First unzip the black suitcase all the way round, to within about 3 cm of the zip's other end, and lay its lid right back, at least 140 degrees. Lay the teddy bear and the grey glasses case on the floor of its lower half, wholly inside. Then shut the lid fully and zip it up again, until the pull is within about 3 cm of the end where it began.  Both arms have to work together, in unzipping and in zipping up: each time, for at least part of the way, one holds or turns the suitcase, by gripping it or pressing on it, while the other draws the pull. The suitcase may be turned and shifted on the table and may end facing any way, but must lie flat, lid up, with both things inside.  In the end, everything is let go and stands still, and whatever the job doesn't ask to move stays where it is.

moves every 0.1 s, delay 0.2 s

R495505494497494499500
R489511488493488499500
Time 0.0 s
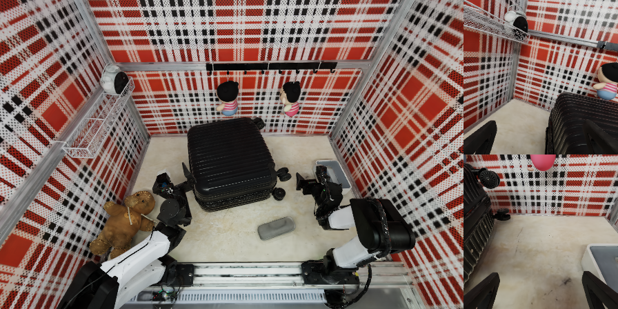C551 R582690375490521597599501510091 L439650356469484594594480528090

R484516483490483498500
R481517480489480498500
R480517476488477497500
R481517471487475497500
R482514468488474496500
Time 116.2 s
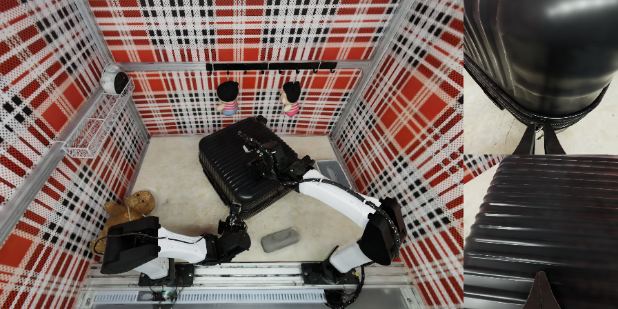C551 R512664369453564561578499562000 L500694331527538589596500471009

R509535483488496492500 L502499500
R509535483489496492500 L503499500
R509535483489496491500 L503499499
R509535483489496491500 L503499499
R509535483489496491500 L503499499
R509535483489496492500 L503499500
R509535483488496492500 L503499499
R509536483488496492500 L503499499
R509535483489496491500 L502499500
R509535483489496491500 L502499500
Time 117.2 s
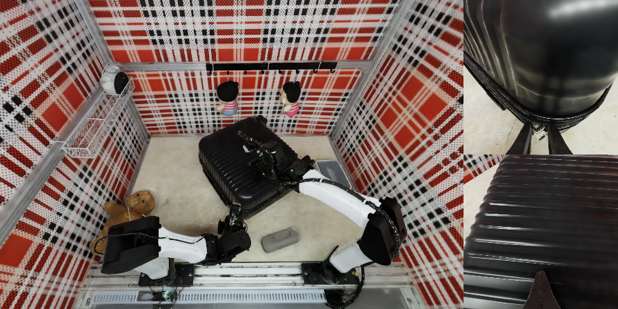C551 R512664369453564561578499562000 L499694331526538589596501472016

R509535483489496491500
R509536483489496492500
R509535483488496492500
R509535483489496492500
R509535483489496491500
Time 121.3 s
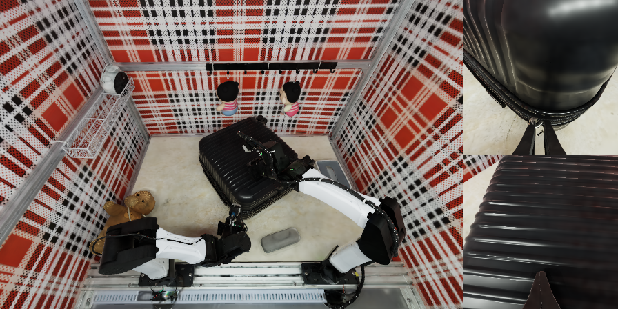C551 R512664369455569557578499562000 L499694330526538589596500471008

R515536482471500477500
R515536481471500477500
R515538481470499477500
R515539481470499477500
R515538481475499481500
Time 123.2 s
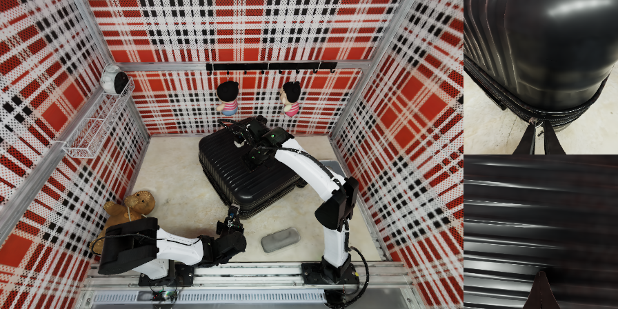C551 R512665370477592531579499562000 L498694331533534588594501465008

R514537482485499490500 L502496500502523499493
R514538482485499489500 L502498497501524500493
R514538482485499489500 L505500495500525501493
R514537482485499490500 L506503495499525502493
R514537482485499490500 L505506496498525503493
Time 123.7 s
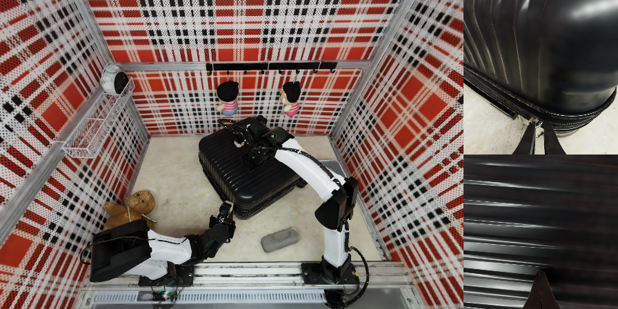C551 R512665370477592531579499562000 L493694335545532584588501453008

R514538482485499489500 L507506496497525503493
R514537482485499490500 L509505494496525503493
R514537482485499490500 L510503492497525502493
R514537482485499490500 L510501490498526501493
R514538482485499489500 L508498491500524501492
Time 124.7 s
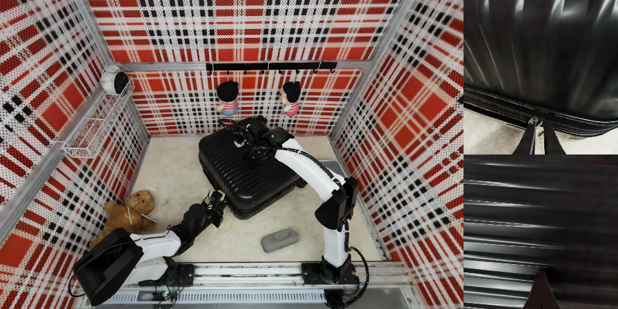C551 R512665370477592531579499562000 L487694344563535570574501433008

R514537482485499490500 L492487516509506493492
R514537482485499490500 L490485514509505493492
R514538482485499489500 L488487512509505493492
R514537482485499490500 L486489513508503494492
R514537482485499490500 L485493518507501495492
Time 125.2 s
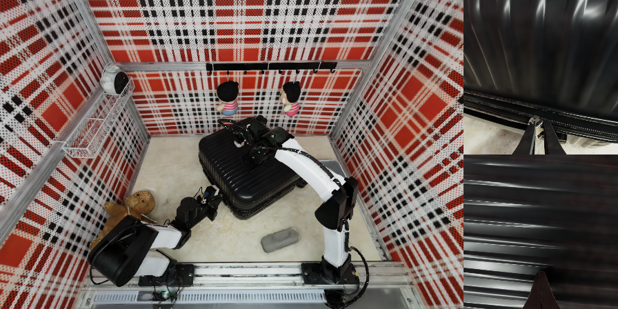C551 R512665370477592531579499562000 L483694350568528568570501429008

R514538482485499490500 L483497521505500496492
R514538482485499489500 L479500529503498498492
R514538482485499490500 L474502534500497500492
R514537482485499490500 L470502539499496501492
R514537482485499490500 L467502540498496501492
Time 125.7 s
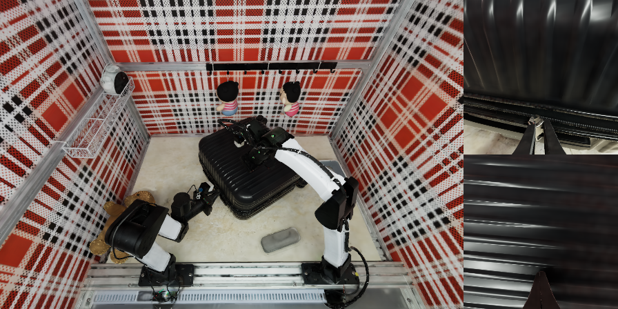C551 R512665370477592531579499562000 L478694358572522565567500426008

R514537482485499489500 L466502542498495501493
R514538482485499489500 L464502543498494501492
R514537482485499490500 L462504545498493501492
R514537482485499490500 L461505545497492501492
R514537482485499490500 L462507541495492502492
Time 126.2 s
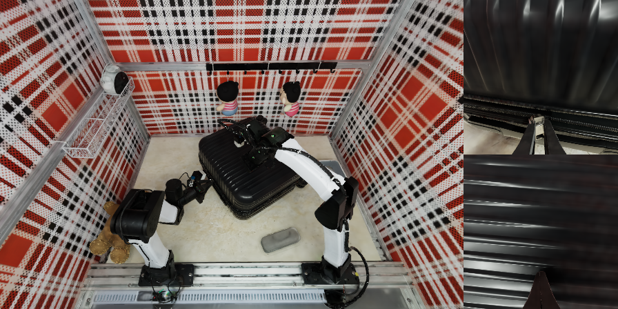C551 R512665370477592531579499562000 L470694372574522563565500424008

R514537482485499490500 L464509536493492504492
R514538482485499490500 L468509529491492506492
R514537482485499490500 L470510526490492507492
R514538482485499490500 L474509521490495507492
R514538482485499490500 L477508518490498506492
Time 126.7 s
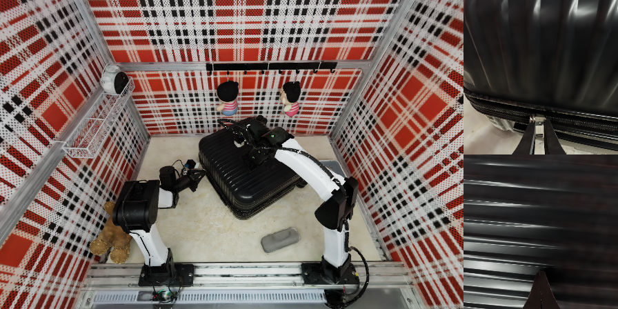C551 R512665370477592531579499562000 L462694384573527563565500424008

R514537482485499490500 L480507514491502505492
R514538482485499490500 L483506511492505504492
R514537482485499490500 L486506509493506503492
R514537482485499490500 L489506508493507502492
R514537482485499490500 L491506506494509502492
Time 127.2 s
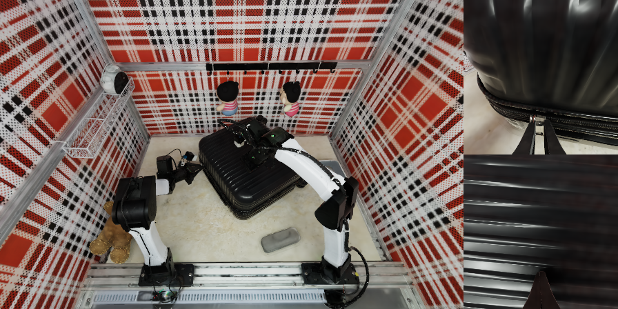C551 R512665370477592531579499562000 L458694392574536557561500421008

R514538482485499490500 L492505504494510501492
R514537482485499490500 L495506503494510501492
R514537482485499490500 L496506501494510501492
R514537482485499490500 L497506500495511500492
R514537482485499490500 L498505499496511500492
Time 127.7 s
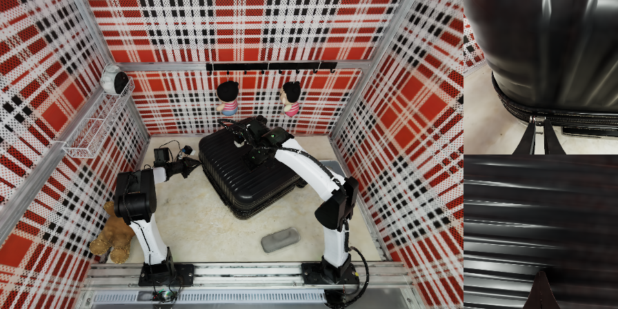C551 R512665370477592531579499562000 L455694398577541549553500415008

R514537482485499490500 L499504497497509499492
R514538482485499490500 L500504496497507498492
R514537482485499490500 L501503497498506498492
R514537482485499490500 L501503499499505497492
R514537482485499490500 L502503501499505497492
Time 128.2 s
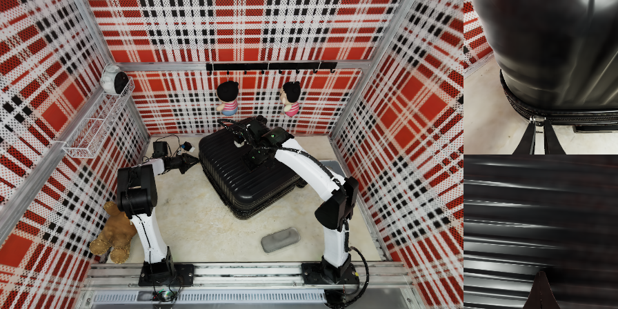C551 R512665370477592531579499562000 L454694401580543542547501412008

R514538482485499490500 L502503499499504497492
R514537482485499490500 L502503498499503497493
R514537482485499490500 L501503496499502497492
R514537482485499490500 L502503496499502497492
R514538482485499490500 L500500500500500500492
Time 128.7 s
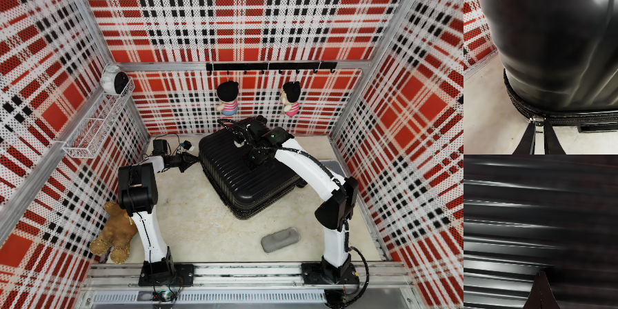C551 R512665370477592531579499562000 L453694402580543541545501411008

R514537482485499490500
R514537482485499490500
R514537482485499490500
R514538482485499490500
R514537482485499490500
R514537482485499490500
R514537482485499490500
R514537482485499490500
R514537482485499490500
R514538482485499490500
R514538482485499490500
R511531486489500493500 L501501497499502500493
R508523489493501496500 L502501494499503499492
R506517493497501499500 L503502491498505499493
R503510497500502501500 L505502488498506499493
R502499499505502505500 L505501487498505499493
R501487502510503508500 L506501487497504500493
R498476501515505509500 L505501488497503499493
R494466500519506510500 L504501488497503499493
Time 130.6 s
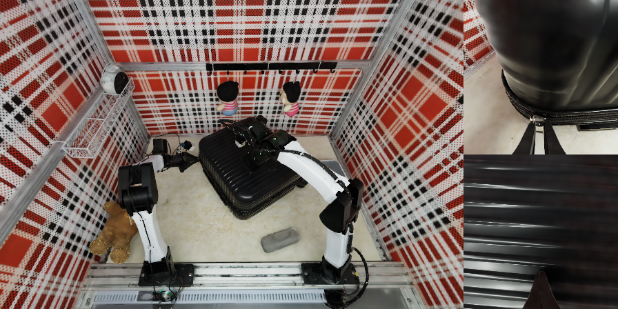C551 R512664369474590536580500559000 L453694402581544539543501410008

R482460493522506510500 L503501489497503499493
R469453487526505511500 L503501488497503499493
R470456490523504511500 L504501489497503499492
R470462490522504510500 L503500490497502499493
R471467489522505509500 L503500492497501499493
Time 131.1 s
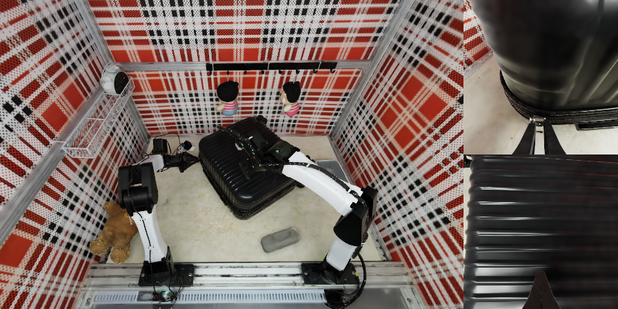C551 R508659362475582552583490555000 L454694401581545538542501409008

R469470486522505508500 L502500492
R464474481522504509500 L502500493
R464476481522505509500 L502500493
R467481483522506509500 L502500493
R468489483521506508500 L502500493
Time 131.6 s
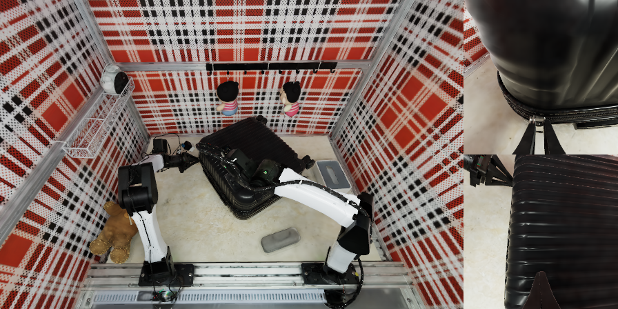C551 R496657353478571567583478551000 L454694401581545538541501409008

R469501484520506507500 L502500493
R471509485519506506500 L502500493
R476518487518506504500 L502500493
R480521489517505504500 L502500493
R484522490516505504500 L502500494
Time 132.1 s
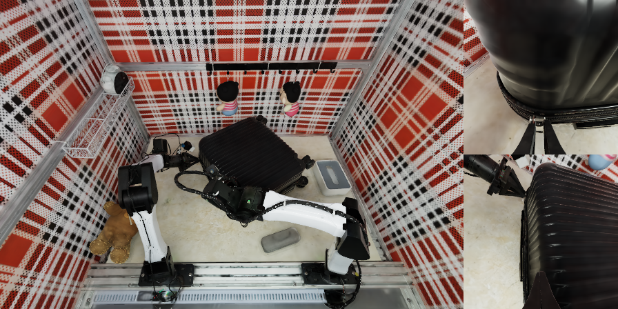C551 R486662343481556581583465544000 L454694401581545537541501409008

R490524494514505504500 L502500495
R493522496512504504500 L501500497
R496519499510503504500
R496511500508503506500
R497507501506501505500
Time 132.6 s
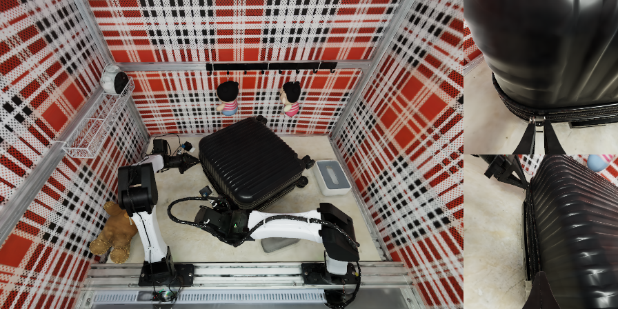C551 R485677339488546588581453536000 L454694400581545537541500409008

R499505501504500505500
R500505501503499504500
R500503501503499504500
R500499503503499504500
R501495504502500505500
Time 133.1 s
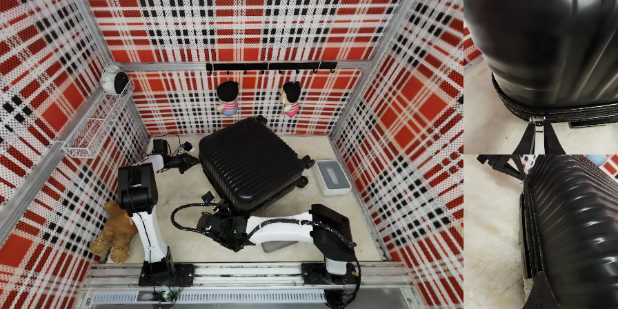C551 R487682339490544589580450534000 L454694399581545536541500409008

R503493505502500505500
R504492505502500505500
R504491505502500505500
R502488505502500506500
R499485505502500508500
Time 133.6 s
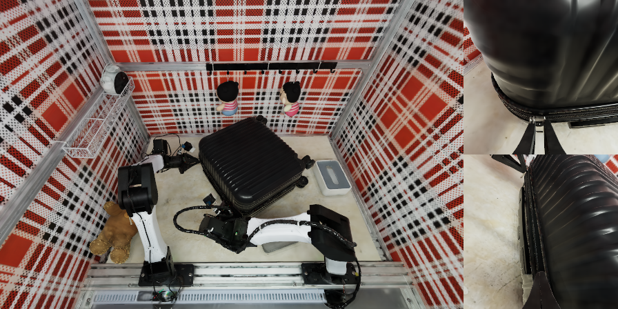C551 R489686339491545589578447534000 L454694399582545536541500409008

R498484503502500508500
R497484503502500508500
R497483503502500508500
R497483503502500508500
R498485503502500508500
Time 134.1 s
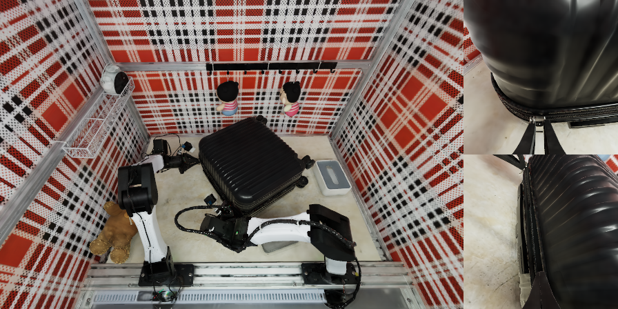C551 R489686339491544589578447534000 L454694399582545536541500409008

R498489502501500506500
R498495501501499503500
hold
hold
hold
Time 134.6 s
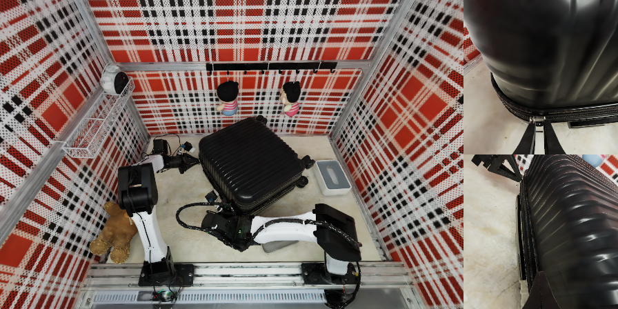C551 R488682340488542590581452533000 L454694399582545536541500409008

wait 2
R506499504500501499500 L499501500
R513497508502502499500 L497501500
R519494511505505497500 L491502501500498501493
R521489513507508496500 L487502502500497502493
R520488512508507496500 L485502501500495502493
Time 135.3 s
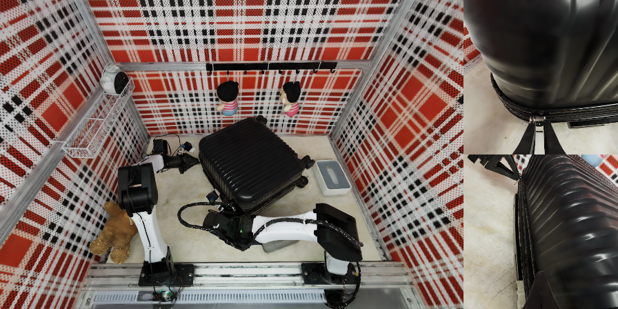C551 R491682341489541590581451532000 L454694399582545536541500409008

R523487512508507496500 L482502500501492502493
R528486511508506497500 L480502496501489502493
R532486510508506496500 L478501494501487503493
R536485511508506495500 L476502492501486504493
R539485512509506494500 L474502493501484504493
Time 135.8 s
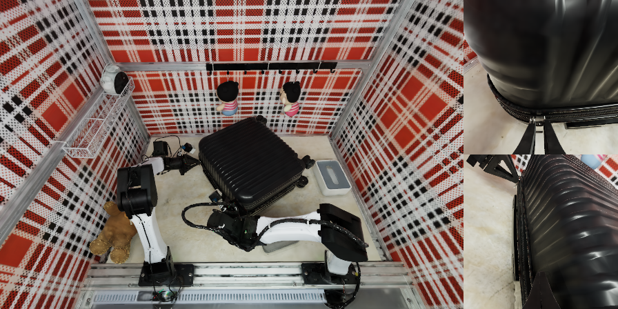C551 R492682341484540590581452535000 L455694396581544539544499410008

R540484514509507495500 L472502493500483505492
R542484516510507496500 L471502493500481505492
R542483516511507497500 L470502493500480505492
R542482517512507499500 L469503493500478505492
R542483518512508500500 L470503492500478505492
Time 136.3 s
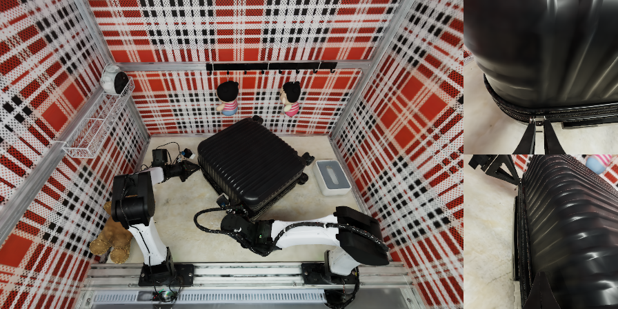C551 R498681337474539588576452543000 L455694388577544546552498414008

R542484519513508501500 L472503493500478505492
R543487519512508501500 L473504493499478506492
R543489520511508501500 L475504492499478506492
R543491520510508500500 L477505492499478506492
R543493520509507499500 L478506491499477505492
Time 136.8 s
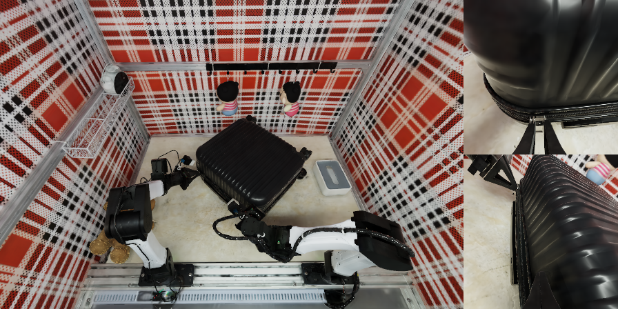C551 R505681334462533587572451550000 L456694379571545554562497421008

R542494521507507498500 L479507491499478505492
R542495521506507497500 L480508491498478505492
R541495522505508497500 L481509491498478505492
R540495522505507498500 L482510489497479505492
R539494522505507498500 L482511488497479505492
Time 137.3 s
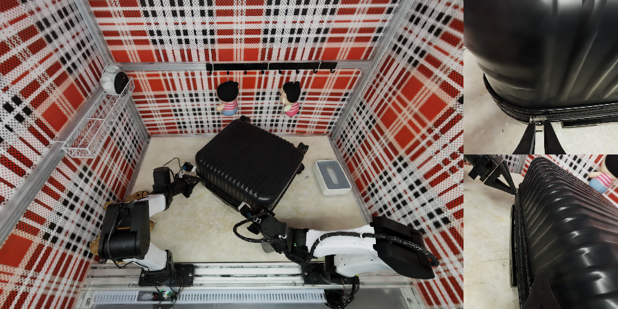C551 R511680333451530582566451558000 L457694372563545563572498430008

R538494522505507498500 L483513487496479505492
R536493522505507498500 L484514486496479505492
R535493521505506498500 L485516485495479505492
R534492521505505498500 L485517484495479506492
R532491521505504499500 L485519483494479506492
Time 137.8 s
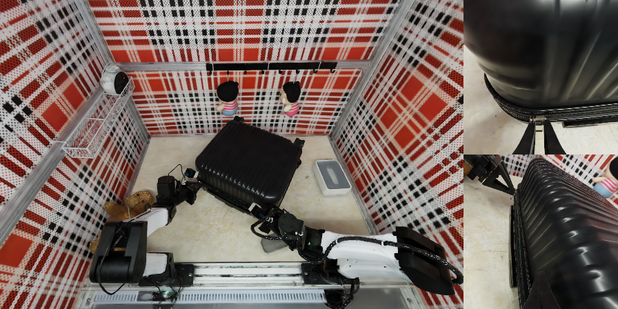C551 R518680333442529576559451564000 L459694364554546571580498440008

R531490521505503499500 L485520482494479506492
R530488521506502499500 L485522481493479507492
R529487521507502499500 L485523480493479507492
R527486520508501500500 L485524480493479508492
R526484520508500500500 L484524479493478509492
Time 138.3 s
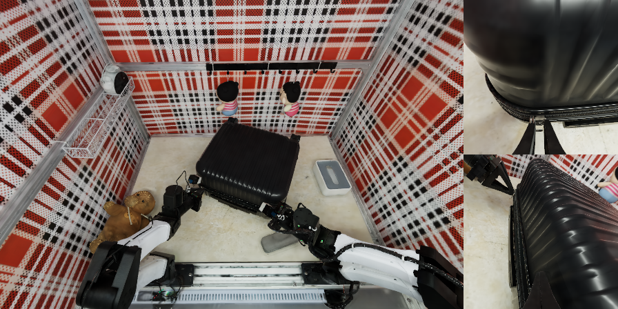C551 R526680333433529568551451571000 L463694357544546577587499451008

R526483520509498500500 L484525478493478509492
R526482521510497499500 L484524478494478510492
R525482521511496498500 L483523478495478511492
R525483521512496497500 L484522479496478511492
R525483521512496496500 L486521479497479511493
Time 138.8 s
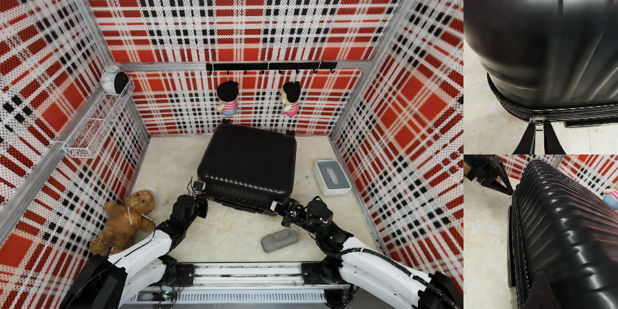C551 R533679335424528559541450576000 L467694350532546583593500464008

R525485523511496495500 L487519479497480511492
R525486524510496494500 L489518480498482511492
R524488525509495494500 L491517481498483511492
R524491525509495493500 L494515482498485511492
R524493525508496491500 L496514482498487511492
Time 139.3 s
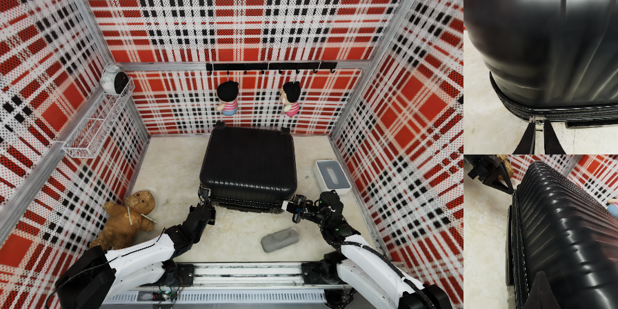C551 R540679336417527548528446579000 L472694343519545587598500479008

R524496525507496490500 L498513483498489511492
R524497526505498488500 L500513483498490511492
R524498527504499486500 L503512483498492511492
R524498528504501484500 L505510483498493511492
R525497529505501483500 L507510482497495510492
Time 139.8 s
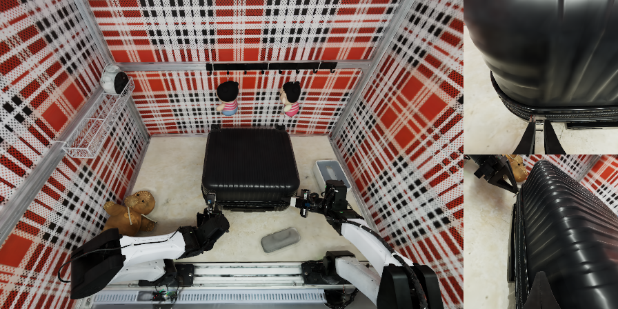C551 R546679339412532536515447584000 L477694339507545589600500492008

R524495532506502482500 L509509482497496510492
R524493533507502482500 L512508481496498510492
R524493535509501483500 L515508481495499509492
R523492536510500484500 L517508480494501508492
R522492537511499486500 L519508480493501507492
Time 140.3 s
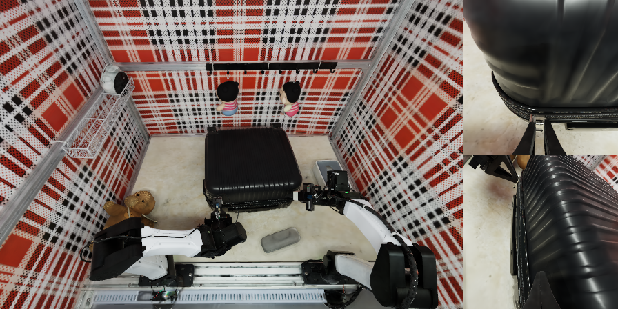C551 R551679342416545530506452588000 L482694335497545589600500503008

R521491538512498487500 L520508480493502507492
R520491540513497488500 L522507479492501506492
R520490542513497489500 L523507479492501506492
R520490544513499489500 L525507478492500505492
R520490546513501489500 L526507477493499505493
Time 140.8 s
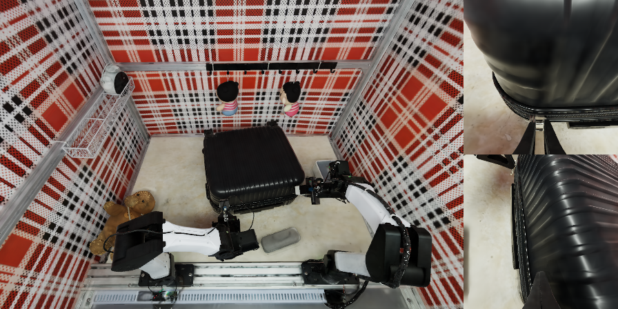C551 R556679347420556524497457590000 L488694331490547588599501511008

R518489547514502489500 L527507477493498504492
R516489547514502489500 L527506477493498504492
R514487547514501490500 L528506476493497503492
R512486547514500492500 L529506476493497503492
R510487545513497495500 L531506477494497502492
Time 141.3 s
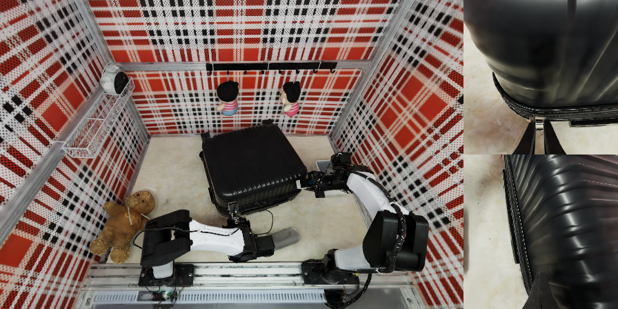C551 R562679352429567524493461592000 L496694328481548586598502521008

R508488543513494498500 L533505477495498502492
R503488538513494500500 L527505479495500502492
R502492528510495500500 L523504485496503501492
R501495521507497500500 L520503490498504500492
R502498517504498500500 L521502493499505500492
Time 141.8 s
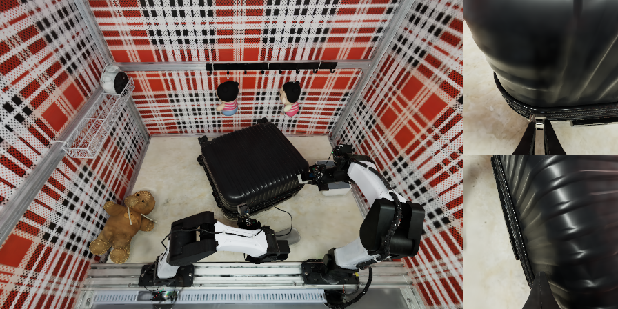C551 R566679357434572521489463592000 L503694326474548583596502529008

R501499516503499500500 L521501494499505500492
R501500513502499500500 L520501496500505500492
R500502510500499500500 L518501498500505500492
R500504508499500500500 L518500501501505499492
R500505505497500500500 L517500503501505499492
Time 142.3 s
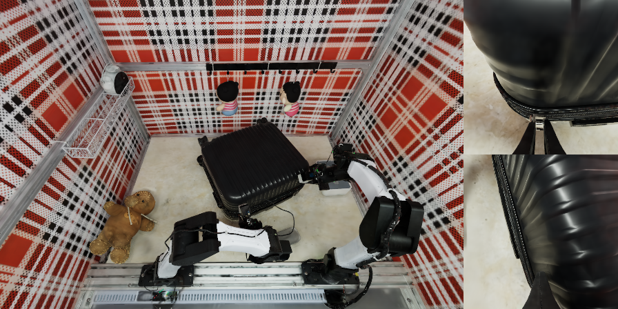C551 R567679357435574520487463592000 L503694326473548583595502530008

R500507502496500500500 L517499505502504499492
R499507501495500500500 L517499506502504499492
R498506501495500501500 L517499506502504499492
R498505501495500502500 L517499505502504499492
R498504501496500502500 L517499505502505499492
